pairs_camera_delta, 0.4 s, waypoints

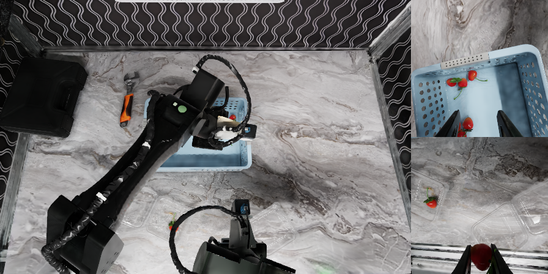R 57 246 595, -14 7 99, 99 5 14, 23. L 44 -9 692, 46 17 87, -17 98 -11, 44. Camera 772, 2 -32 -95

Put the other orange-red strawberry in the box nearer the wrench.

R: position x=-5 y=+12 z=-5 rotation rx=+2.4 ry=+0.5 rz=+1.4 grip=-6 | L: position x=+18 y=-17 z=+5 rotation rx=+2.0 ry=-0.9 rz=-1.9 grip=+1
